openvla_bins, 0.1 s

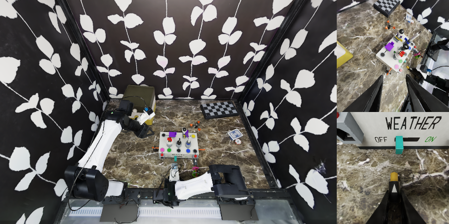R 31 381 811, 1 -5 100, 100 4 -1, 21. L -101 103 747, 64 33 70, 56 41 -71, 49. Camera 886, 1 -63 -77

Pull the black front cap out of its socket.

128 128 128 128 128 128 30 121 122 134 130 116 121 136
